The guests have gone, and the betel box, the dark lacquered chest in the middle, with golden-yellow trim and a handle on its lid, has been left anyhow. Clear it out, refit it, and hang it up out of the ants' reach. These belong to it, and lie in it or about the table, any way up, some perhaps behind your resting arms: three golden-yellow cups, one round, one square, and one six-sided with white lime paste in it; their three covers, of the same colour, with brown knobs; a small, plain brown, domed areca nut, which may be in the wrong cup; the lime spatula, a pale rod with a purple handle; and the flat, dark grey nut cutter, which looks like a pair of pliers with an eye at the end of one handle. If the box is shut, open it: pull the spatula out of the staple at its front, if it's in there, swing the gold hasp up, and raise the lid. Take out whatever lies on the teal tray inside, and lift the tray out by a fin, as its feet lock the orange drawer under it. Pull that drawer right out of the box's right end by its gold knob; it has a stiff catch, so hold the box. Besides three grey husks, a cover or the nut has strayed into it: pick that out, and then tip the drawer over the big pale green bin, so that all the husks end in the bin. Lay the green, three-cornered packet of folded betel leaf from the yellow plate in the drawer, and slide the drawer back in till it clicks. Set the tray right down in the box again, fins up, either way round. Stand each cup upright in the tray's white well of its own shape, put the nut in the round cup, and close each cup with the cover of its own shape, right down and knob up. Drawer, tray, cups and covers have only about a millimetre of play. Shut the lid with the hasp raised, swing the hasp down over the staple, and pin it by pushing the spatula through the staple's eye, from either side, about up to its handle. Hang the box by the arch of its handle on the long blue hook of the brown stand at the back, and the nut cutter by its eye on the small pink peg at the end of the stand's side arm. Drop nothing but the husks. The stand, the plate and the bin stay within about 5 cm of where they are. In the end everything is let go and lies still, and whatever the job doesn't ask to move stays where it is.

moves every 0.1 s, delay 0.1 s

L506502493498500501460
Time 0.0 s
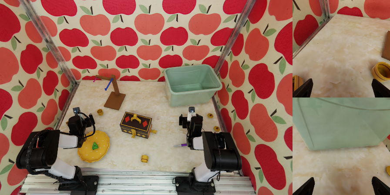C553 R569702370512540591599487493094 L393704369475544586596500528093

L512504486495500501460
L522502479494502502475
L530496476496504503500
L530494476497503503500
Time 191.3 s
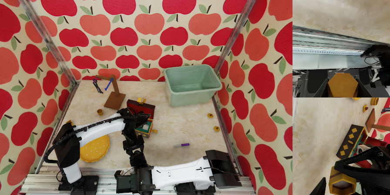C553 R488684300484567572470427561057 L489689299527579444594492533042

hold
R500501499500500500460
R500501499500500500460
R500501499500500500461
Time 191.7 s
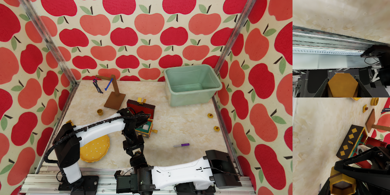C553 R488684299484567572470427561038 L489689299527579444594492533042

R500499500500500500465
R500499500500500500464
R500500500500500500464
L500499500500499500519
L500499500500500500519
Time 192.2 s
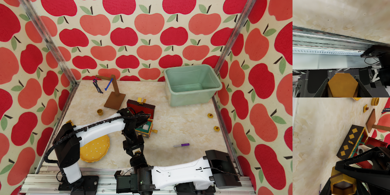C553 R488685299484567572470427562037 L489689299526579445594492533042

L500499500500500500518
hold
L495495501499500502500
L490490502499501503500
L487481508498500503500
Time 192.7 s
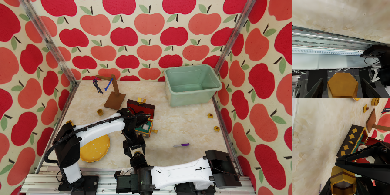C553 R488685299484567572470427562037 L489688299527579445594491533059

L485476512498500503500
L487479513500502503500
L488486510501504502500
L480496510504508501514
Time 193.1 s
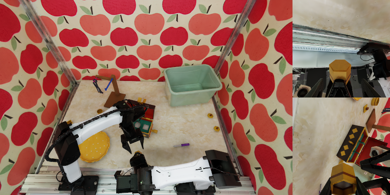C553 R488685299484567572470427562037 L487681305529579446593490534059

L473503512506511500514
L465507520510512499508
L460508523512513499500
L457508523513514499500
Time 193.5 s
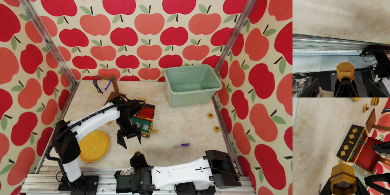C553 R488685299484567572470427562037 L481681311526582450595486527073

L466503515511512499500
R499501503497500501490 L466500514511512498500
R497502505494501501490 L463501515511512498500
R496504507492502502490 L459503519512512499500
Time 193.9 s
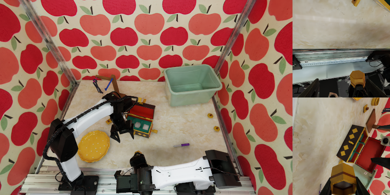C553 R488685300485568571470428563037 L471684320524587457597481516073

R495503504492501502490 L465502516510510499500
R494502508490502503490 L466502517511511499500
R493502514487504503490 L465502518512513498500
R493501520485506503490 L462503521513513498500
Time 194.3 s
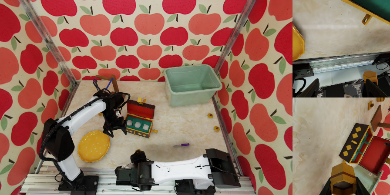C553 R489687304489574566473433570037 L460685327523590463597479508073

R490498514488504504490 L468502517511511499500
R489498512487503504490 L469502517512512499500
R489500514486504504490 L468502518512513498500
R489499518484505504490 L463502522513513498500
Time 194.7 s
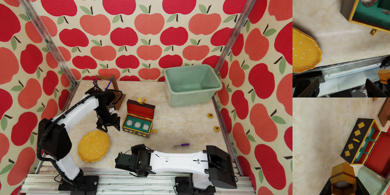C553 R489688310492580560480440578037 L452686334523592469597476500073

R492498514488504504490 L470501517511510498500
R492498512487503503490 L470501517511511498500
R493499514487504503490 L470502518512512498500
R490498519485505504490 L465502522513513497500
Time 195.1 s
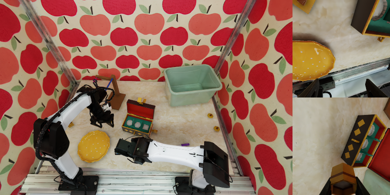C553 R488689317494586551488449585037 L442687341524594476596474492073

R494498515489504503490 L472501517511510499500
R494497513488504503490 L472502518511510499500
R494497512487504503490 L472503521511511500500
R493497517485506503490 L467504525513511499500
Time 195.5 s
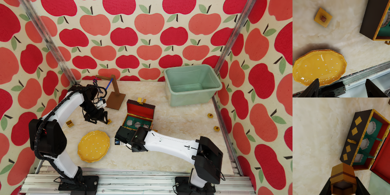C553 R487689324496591541497459591037 L432688347525595484594472482073

R496498514488505503490 L471503523511509500500
R497498513487505502490 L473506527512510501500
R498498512485505502490 L474507531513511503500
R496497516483507503490 L472509535514512503500
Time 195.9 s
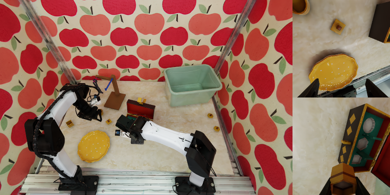C553 R487689331499594533505467594037 L423689352525596490593473476073

R497498523483509503490 L471511540515512505500
R497498524482509504490 L472513543516512506500
R495498519484508504490 L479512540515512507500
R492497520486507505490 L486513539515512508500
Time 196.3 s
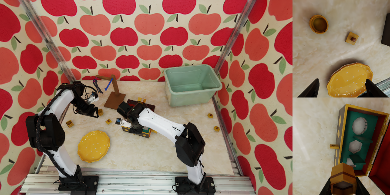C553 R486690343499598520519481596037 L414693363522598499591479464073

R489496522489506506490 L490513539515512508500
R487496525491506507490 L492512539515511508500
R491497518492505506490 L494509533513509507500
R496501507493503504490 L497509531512509507500
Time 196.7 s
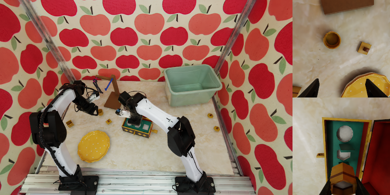C553 R483690352496599515525486596037 L412698370518598506588487455073

R499503497494502502490 L500509529511508506500
R499503495494501502490 L502510528510508506500
R498504496495501502490 L504509525509508505500
R499505497495501501490 L503507522508507505500
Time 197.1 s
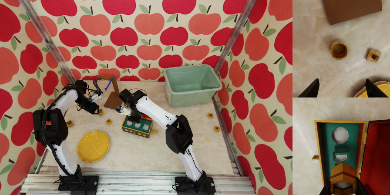C553 R484691354496599513527489596037 L412702376514598511585494448073

R499504497495501501490 L502504520507505504500
R498503497496501502490 L502504517506505504500
R498500497496501502490 L503505515505505503500
R497499497497501503490 L505505513505505503500
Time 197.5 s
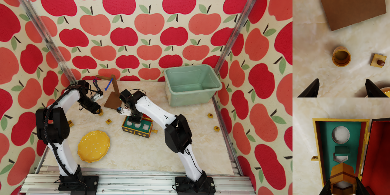C553 R484692354497599511527490596037 L412704379513598513584496446073

R497498497497501503490 L505506512504505502500
R497499497497501503490 L504503511504504502500
R498499497497501502490 L503502510504503502500
R499498498 L502500510504502502500
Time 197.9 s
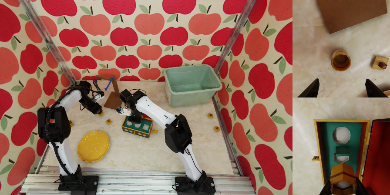C553 R484692353496599510528492596037 L413706379513598512582497443073

R499498499 L502499510504502502500
L502499509504502502500
L501499509504502502500
L501499508504502501500
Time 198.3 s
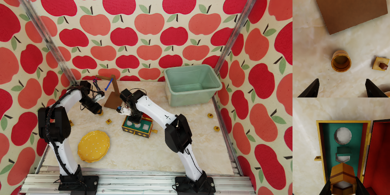C553 R483691353495600508529493596037 L414706380512598514582498443073

L500499506503501501500
L500499504
hold
hold
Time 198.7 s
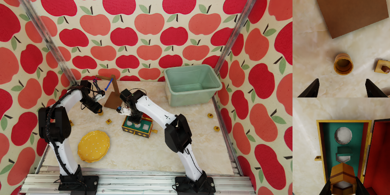C553 R483692353495600508529493596037 L414705382511598516581500442073

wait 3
R501501501
R501502502
R502505504499501499490
R503508505
R502515504498501498490
R501518502497500497490
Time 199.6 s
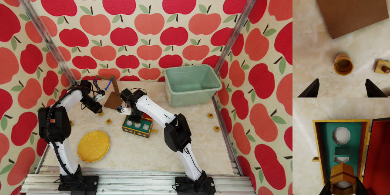C553 R484693354496600507530494595037 L414705382511598516581500442073

R500516501497500497490
R499515500497500498490
R499511500498500498490
R499508500
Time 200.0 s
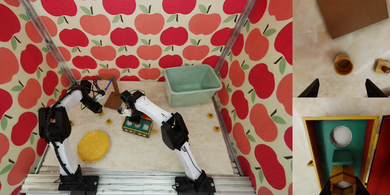C553 R484698355499600504530496595037 L414705382511598516581500442073

R499509500499500499490
R500508500
R500509500498500499490
R499510500
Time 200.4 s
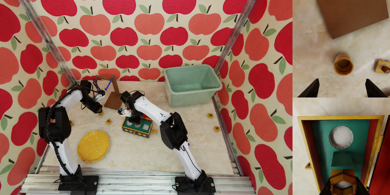C553 R484701355501600503530497595037 L414705382511598516581500442073

R499510500498500498490
R499507500
R499503500
hold
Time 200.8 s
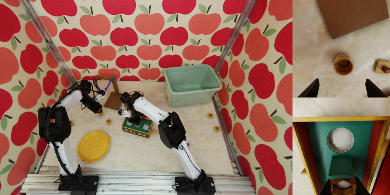C553 R484703355502600502530498595037 L414705382511598516581500442073

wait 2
R500501498
R500501497
R500502497
R500501497
R501503496
R501503496499499499490
R501506497
R501508497498499498490
R501510497498499498490
R501513497497499497490
R500511498498499498490
R500510498
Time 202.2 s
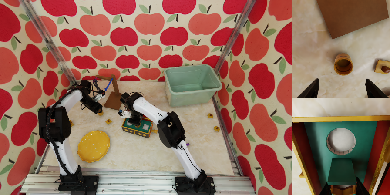C553 R484705355503600500530499595037 L414705382511598516581500442073

R500508499
R500505499
R501505498
R501505498
R501505498
R502505498
R502504498
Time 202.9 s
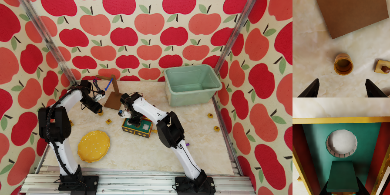C553 R484707355503600499530500595037 L414705382511598516581500442073

R502504499
R502502499
R502501500
R502501499
R502501499
R502501499
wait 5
R501501499499500499515 L502503504505503497500
R501501499499500499515 L504505508510505494500
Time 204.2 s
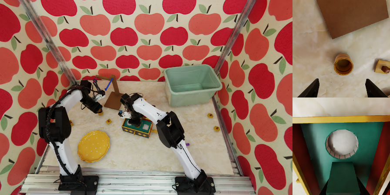C553 R484707355503600499530500595037 L414705382511598517581500442073

R500501500499500499514 L504512509511505494500
L504514509511505495500
R501491497498500500500 L503512511510503497500
R503483495498500499500 L503513511508502498500
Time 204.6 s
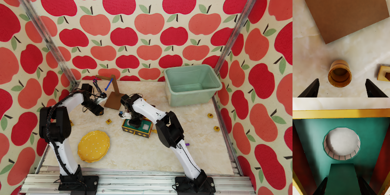C553 R485709355505600498530500595050 L416712382516597520579500438073

R502477496 L502511507505501498500
R500474498 L502511504502501499500
R499475499 L502512500
R499479499 L501513497499501499500
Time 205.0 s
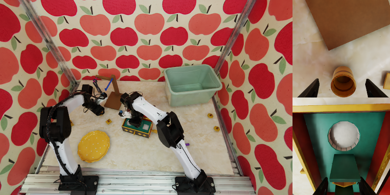C553 R485704354507600497530501595050 L416713385517596524578502438073

R500484498 L500510497
R499487500500500501500 L500509497
R497489501 L500508497
R495488504502500502500 L500508497
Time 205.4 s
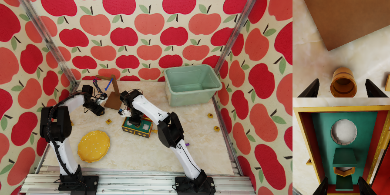C553 R486700354507600497530501595050 L416714385517596524578502438073

R494487505502500503500 L500508497
R496489503502500503500 L500508497
R496491502 L500507497
R497493502 L500504498
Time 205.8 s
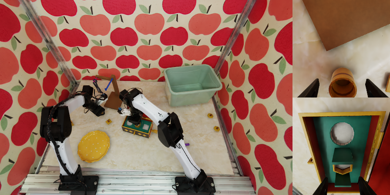C553 R485698354506600498530500595050 L416715384517596523578501438073

R497493502
R497493502
R496493501
R497493501
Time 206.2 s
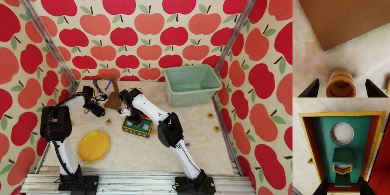C553 R485698355506600498530500595050 L417716384518596523578501437073

R497494501
R498495501
R499496500
R499498499
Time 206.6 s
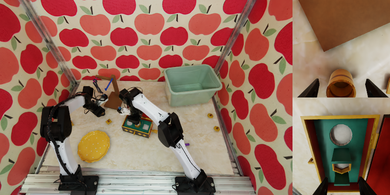C553 R484697355504600499530499595050 L417716384518596523578501437073

R500499499
hold
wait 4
R510494502504499498495 L500499500499500500460
R520490506508497496495 L500500500499500500460
